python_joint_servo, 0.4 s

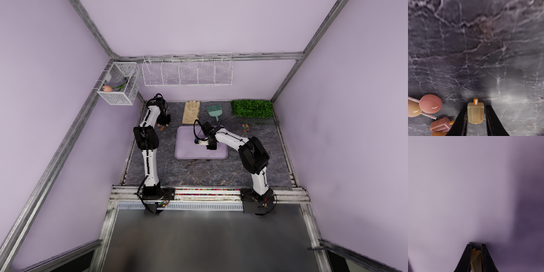R joints 40 123 88 -49 -5 -49, 318 -19 17, 2 15 -99, 100 -4 2, 14. L joints 2 149 135 -72 -1 -6, 512 326 13, 5 1 -100, 15 -99 0, 20. Camera 0 0 850, 44 3 -90, 1 -100 -3
right.servo_j([0.699, 2.146, 1.531, -0.847, -0.091, -0.855])
right.gripper.move(0.014)
left.servo_j([0.035, 2.605, 2.349, -1.251, -0.011, -0.112])
left.gripper.move(0.020)

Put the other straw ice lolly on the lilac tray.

right.servo_j([0.698, 2.149, 1.532, -0.844, -0.091, -0.837])
right.gripper.move(0.032)
left.servo_j([0.033, 2.638, 2.349, -1.252, -0.004, -0.114])
left.gripper.move(0.008)
